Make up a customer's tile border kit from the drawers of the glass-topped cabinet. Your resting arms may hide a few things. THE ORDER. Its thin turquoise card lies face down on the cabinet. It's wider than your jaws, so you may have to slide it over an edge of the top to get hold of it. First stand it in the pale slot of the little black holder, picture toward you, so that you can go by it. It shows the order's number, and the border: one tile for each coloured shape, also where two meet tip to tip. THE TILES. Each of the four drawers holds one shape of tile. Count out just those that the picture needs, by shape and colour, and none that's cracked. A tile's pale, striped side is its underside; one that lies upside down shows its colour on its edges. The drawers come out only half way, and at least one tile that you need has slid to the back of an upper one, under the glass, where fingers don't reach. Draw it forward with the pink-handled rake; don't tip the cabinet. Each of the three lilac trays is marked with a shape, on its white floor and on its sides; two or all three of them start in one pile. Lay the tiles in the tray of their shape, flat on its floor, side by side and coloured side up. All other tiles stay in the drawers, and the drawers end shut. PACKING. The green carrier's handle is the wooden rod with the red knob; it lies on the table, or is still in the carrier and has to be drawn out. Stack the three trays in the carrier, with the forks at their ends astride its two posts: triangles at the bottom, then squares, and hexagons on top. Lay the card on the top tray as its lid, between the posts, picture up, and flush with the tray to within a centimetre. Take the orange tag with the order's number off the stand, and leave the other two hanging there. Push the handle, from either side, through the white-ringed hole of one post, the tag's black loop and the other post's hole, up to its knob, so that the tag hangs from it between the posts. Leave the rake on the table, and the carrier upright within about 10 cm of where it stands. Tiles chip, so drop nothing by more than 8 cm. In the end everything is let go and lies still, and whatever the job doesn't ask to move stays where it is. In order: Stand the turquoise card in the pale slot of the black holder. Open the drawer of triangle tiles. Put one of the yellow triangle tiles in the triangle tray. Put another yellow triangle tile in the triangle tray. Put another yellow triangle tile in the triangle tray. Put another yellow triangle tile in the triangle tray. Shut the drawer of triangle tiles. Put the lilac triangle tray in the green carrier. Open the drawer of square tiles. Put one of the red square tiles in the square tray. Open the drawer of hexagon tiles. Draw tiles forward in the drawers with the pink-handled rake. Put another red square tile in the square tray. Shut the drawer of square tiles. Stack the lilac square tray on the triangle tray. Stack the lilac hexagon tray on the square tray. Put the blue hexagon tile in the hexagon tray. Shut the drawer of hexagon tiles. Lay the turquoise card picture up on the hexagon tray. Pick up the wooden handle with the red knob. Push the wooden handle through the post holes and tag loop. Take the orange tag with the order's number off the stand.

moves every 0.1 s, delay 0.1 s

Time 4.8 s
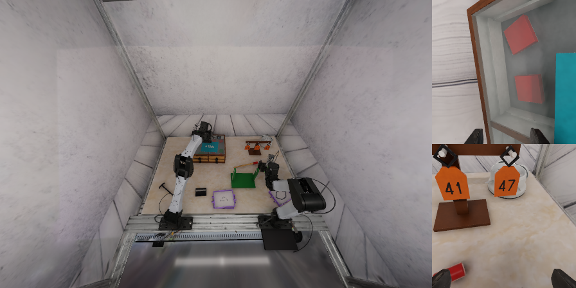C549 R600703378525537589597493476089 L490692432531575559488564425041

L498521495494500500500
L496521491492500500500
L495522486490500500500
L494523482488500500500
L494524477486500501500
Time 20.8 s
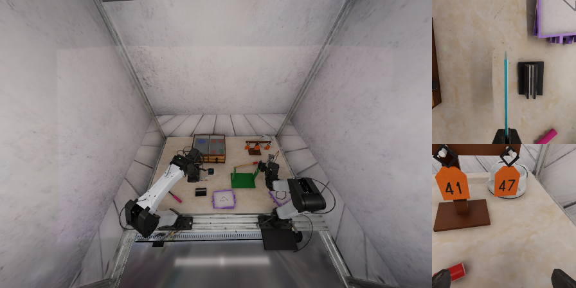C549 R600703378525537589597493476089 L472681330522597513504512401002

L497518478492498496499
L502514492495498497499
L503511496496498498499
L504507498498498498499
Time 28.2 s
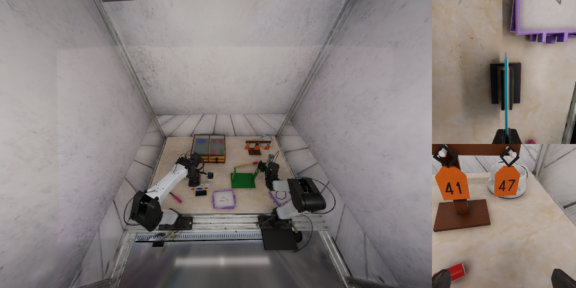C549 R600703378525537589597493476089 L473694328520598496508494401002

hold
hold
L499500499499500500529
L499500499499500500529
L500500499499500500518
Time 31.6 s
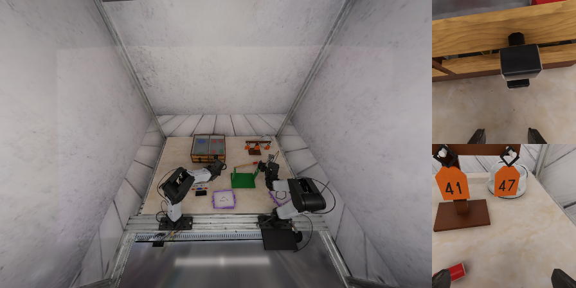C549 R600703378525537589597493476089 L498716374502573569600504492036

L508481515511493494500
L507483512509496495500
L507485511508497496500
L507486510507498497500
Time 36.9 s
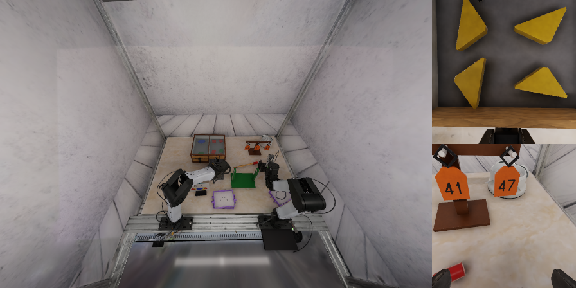C549 R600703378525537589597493476089 L501716355501592540600500499020

L498503491497500500490
L498503491496500500490
L498503491496500500519
L498503491497500500519
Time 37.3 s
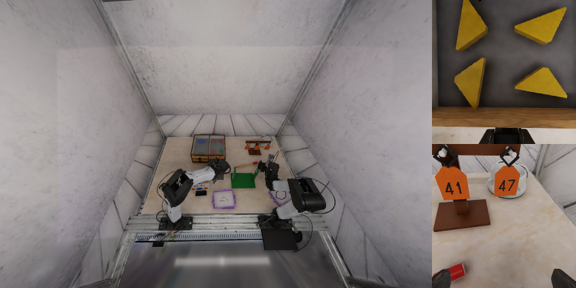C549 R600703378525537589597493476089 L501716354502592538600499499025

L497502494498500501513
L494498508504499502500
L494495515506498502500
L496494515507499502500
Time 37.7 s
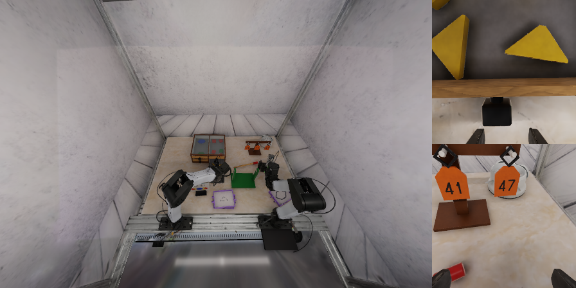C549 R600703378525537589597493476089 L502718348503595531600498497038

L496486513506499502500
L497478509505499501500
L496464508507501499500
L495454509508503497500
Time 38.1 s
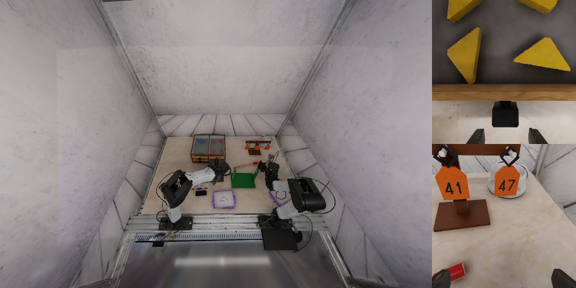C549 R600703378525537589597493476089 L501712350503593536600497498038

L485455526515509495495
L476460544521513494495
L481484558520515499500
L494503565517516504500
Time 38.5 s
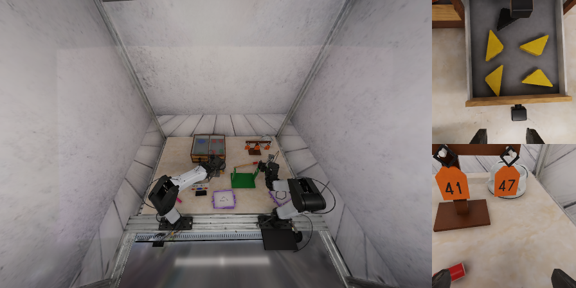C549 R600703378525537589597493476089 L491701362509586551599494492034

L512512556511515505500
L518515544507513504500
L518505528506509501500
L515498519505506499500
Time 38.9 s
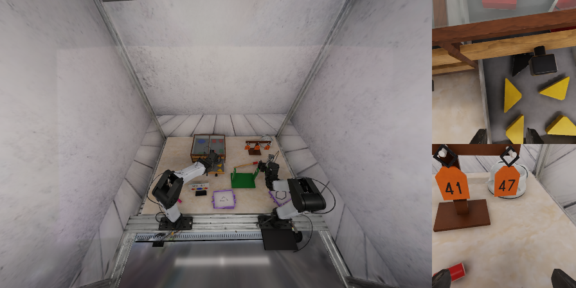C549 R600703378525537589597493476089 L493706372510584554598500483034

L511497513503504499500
L509499511502503499500
L508501509502503499500
L507504508
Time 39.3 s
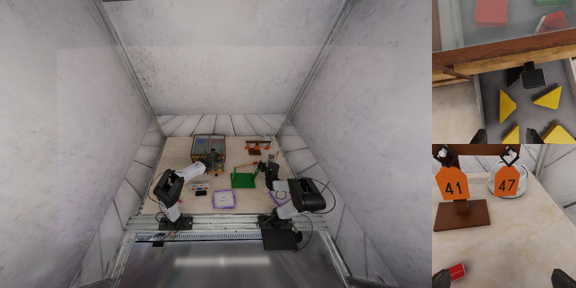C549 R600703378525537589597493476089 L494704374511582556598500481034

L507503507
L505501505
L504499503
L502498501
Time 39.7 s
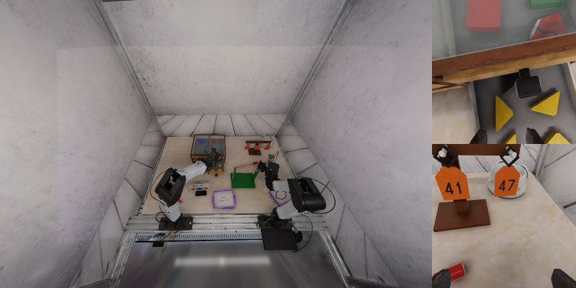C549 R600703378525537589597493476089 L495705375512582556598500479034

hold
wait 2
L499505502
L499510504
L498515505499498500500
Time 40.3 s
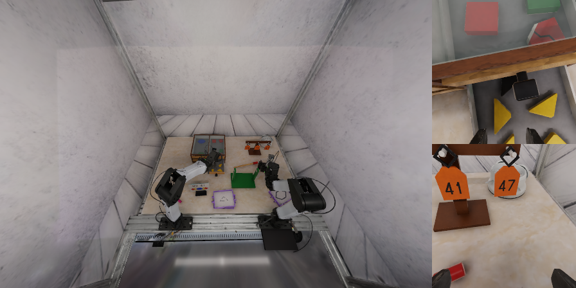C549 R600703378525537589597493476089 L496705376513581557598499479034

L498519505
L498520503
L498519501
L498519498
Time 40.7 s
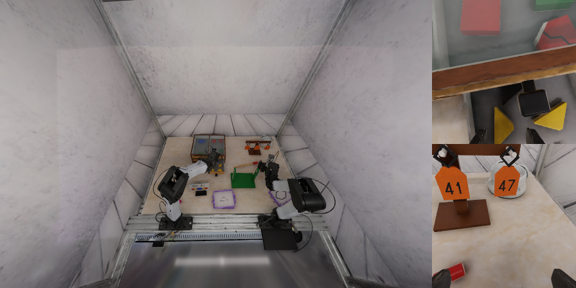C549 R600703378525537589597493476089 L496709379513581557598499480034

L497522496
L497521495
L497519495
L497513495
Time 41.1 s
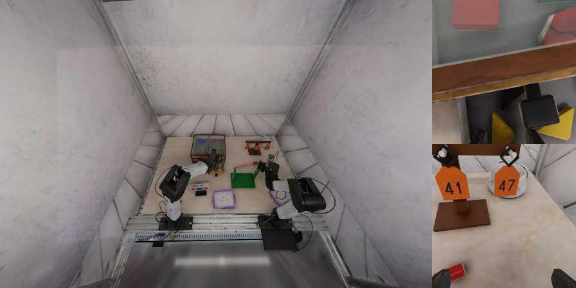C549 R600703378525537589597493476089 L496713379513581557598499480034

L496510495
L496510494
L496510494
L495511493
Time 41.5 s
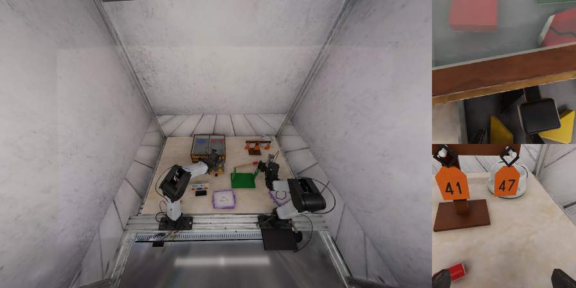C549 R600703378525537589597493476089 L496713379513581558598498480034

L496509494
L497506496499499501477
L499502499500500500477
L500501500500500500489
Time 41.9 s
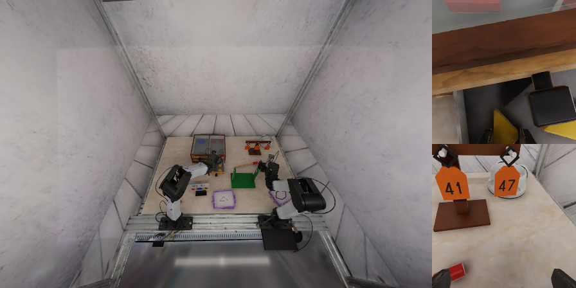C549 R600703378525537589597493476089 L495715378512582556598499480020

L500501499500500500492
L499501499500500500492
L499501499500500500492
hold
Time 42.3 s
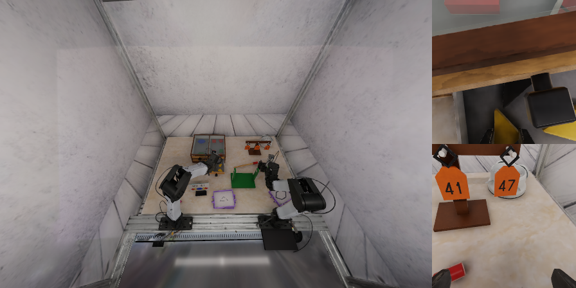C549 R600703378525537589597493476089 L495715378513581557598499480020

L499501499
L499501498
L499501498
L499501498
L499501498
L499501498
L499501498
L499495497
L498489496
L499478487
L500467479
L505457465499498499490
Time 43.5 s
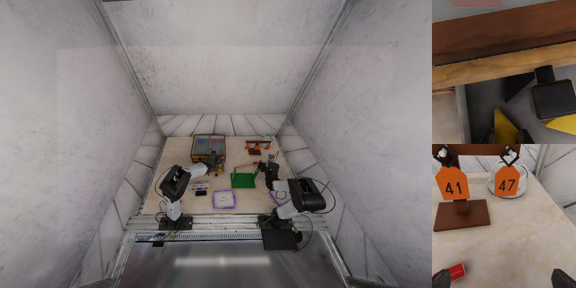C549 R600703378525537589597493476089 L494714375511583554598500480020

L511450454500498498490
L516453445499497499490
L514460441497495502490
L513471440496493503490
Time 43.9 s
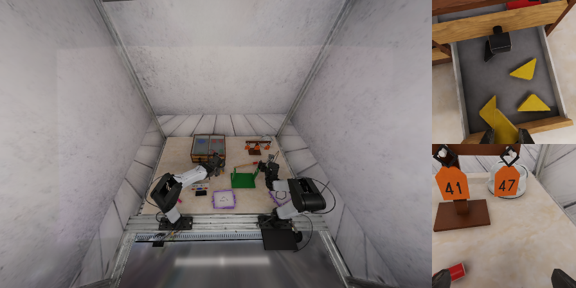C549 R600703378525537589597493476089 L500702358513584552598498479020

L514475441497492504490
L513482442501491501490
L512487443503491499490
L510498445506492497490
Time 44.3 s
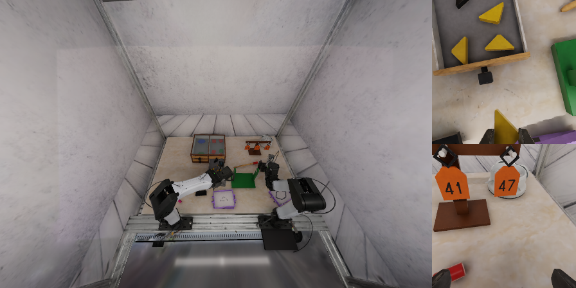C549 R600703378525537589597493476089 L508700337509587548598501480020

L508508447507493497490
L507516452508494497490
L511516459509494495490
L511511474509494495490
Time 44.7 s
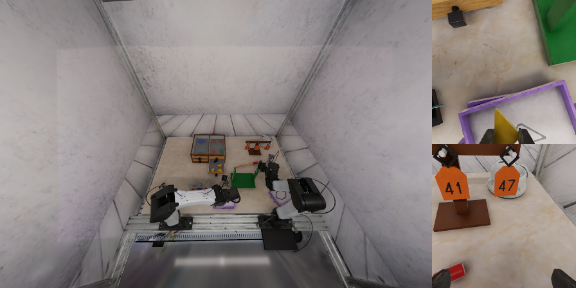C549 R600703378525537589597493476089 L511707317509586550598502479020

L510507485508495495490
L507500497507495495490
L505494503506496496490
L504493505505497497490
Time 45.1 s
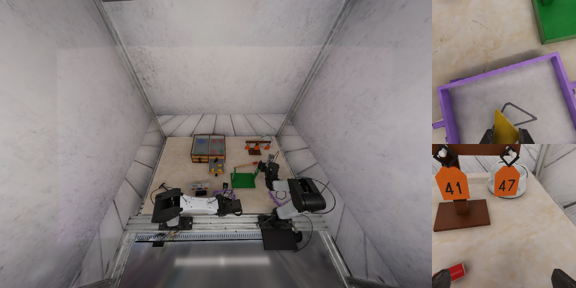C549 R600703378525537589597493476089 L512711313509584553598500483020

L504493504505498498490
L504493504505499499490
L503494503504500499490
L503494503503500500490
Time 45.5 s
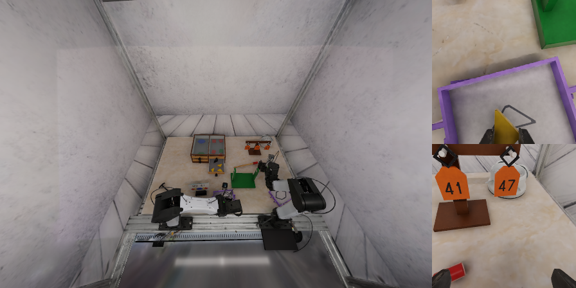C549 R600703378525537589597493476089 L512710313509583555599500484020

L503495502
L503495501
L503496500
L501498500
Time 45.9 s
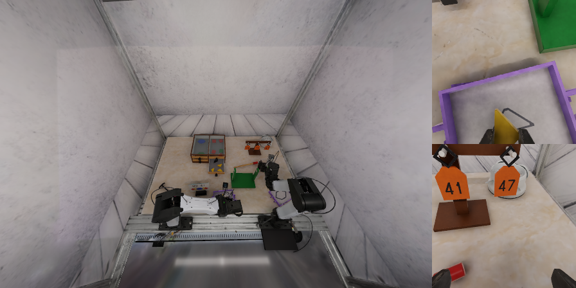C549 R600703378525537589597493476089 L513709314510582557599499484020

hold
hold
hold
hold
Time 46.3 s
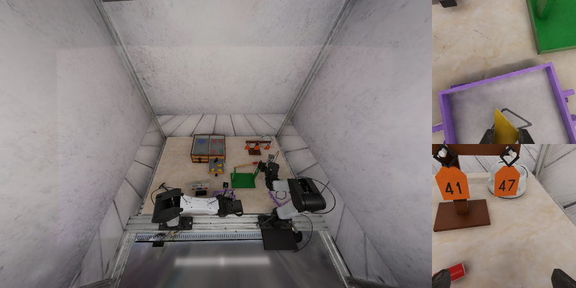C549 R600703378525537589597493476089 L513709314509582557599500484020

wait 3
L502505500
L503509499
L504516499
L505520499500501498490
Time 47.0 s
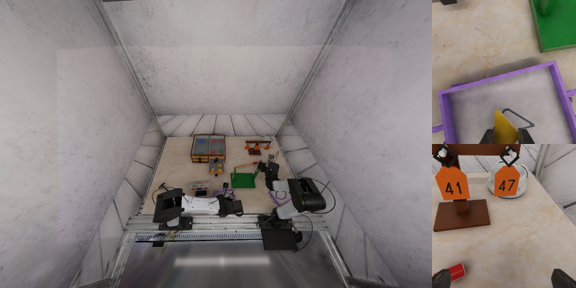C549 R600703378525537589597493476089 L514712314508582557599501484020

L504521498
L502520498
L503515499
L502511499
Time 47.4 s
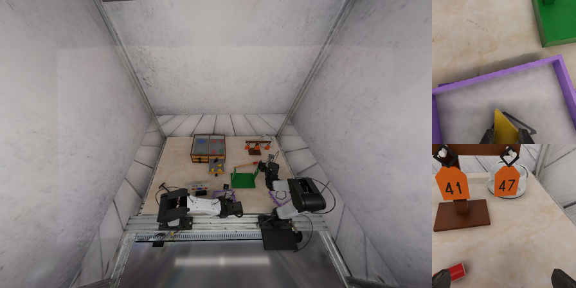C549 R600703378525537589597493476089 L514716313509582557599501484020

L501507499
L499505499
L499505499
L498505499
